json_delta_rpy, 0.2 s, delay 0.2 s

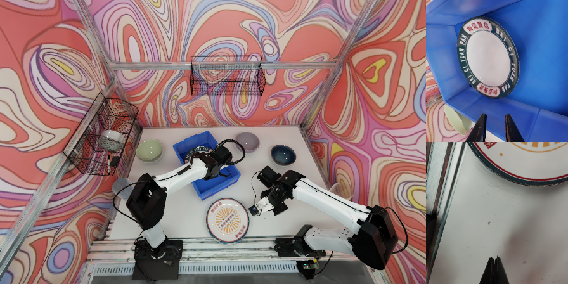R 138 -175 100, -5 9 -99, 92 40 -1, 0. L 335 100 140, 56 17 -81, -77 -26 -59, 20. Camera -128 66 890, 64 0 -77, -1 -100 -1

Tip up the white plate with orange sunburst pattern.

{"right": {"position": {"x": 3.6, "y": 22.4, "z": -6.9}, "rotation": {"roll": -0.1, "pitch": 0.2, "yaw": -0.2}}, "left": {"position": {"x": -28.0, "y": 6.0, "z": 0.3}, "rotation": {"roll": -1.8, "pitch": 1.5, "yaw": -6.8}, "grip": 0.38}}
